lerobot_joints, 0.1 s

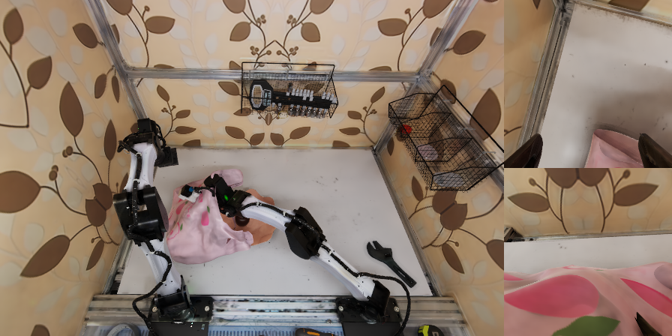R joints 56 158 139 -11 -33 -12, 317 328 100, -4 91 -41, 100 1 -8, 67. L joints 14 116 110 -57 0 0, 478 429 188, 44 11 -89, 25 -97 0, 86. Camera -140 83 917, 63 -1 -77, 0 -100 1
{"right_j1.pos": 55.7, "right_j2.pos": 158.2, "right_j3.pos": 138.8, "right_j4.pos": -10.5, "right_j5.pos": -32.9, "right_j6.pos": -12.0, "right_grip.pos": 72, "left_j1.pos": 13.8, "left_j2.pos": 115.9, "left_j3.pos": 110.2, "left_j4.pos": -57.2, "left_j5.pos": 0.3, "left_j6.pos": 0.4, "left_grip.pos": 92}

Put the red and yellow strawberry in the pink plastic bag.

{"right_j1.pos": 55.2, "right_j2.pos": 160.9, "right_j3.pos": 140.0, "right_j4.pos": -11.2, "right_j5.pos": -33.8, "right_j6.pos": -12.7, "right_grip.pos": 73, "left_j1.pos": 13.8, "left_j2.pos": 115.9, "left_j3.pos": 110.2, "left_j4.pos": -57.2, "left_j5.pos": 0.3, "left_j6.pos": 0.4, "left_grip.pos": 93}
